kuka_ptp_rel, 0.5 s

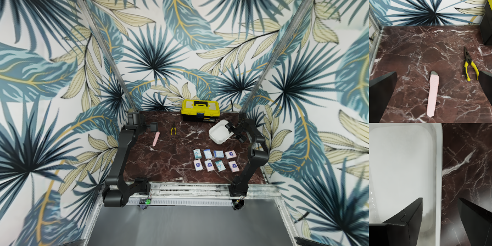R joints -11 112 88 -56 -7 41, 405 -363 85, 20 8 -98, -76 -62 -21, 37. L joints 0 70 74 -44 1 0, 354 302 285, 76 -2 -64, -1 -100 2, 86. Camera -95 40 891, 61 0 -79, 2 -100 1

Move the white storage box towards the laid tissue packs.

R: PTP_REL {A1 0.36, A2 2.27, A3 -2.39, A4 4.69, A5 0.05, A6 0.31}
R: GRIP(38.6)
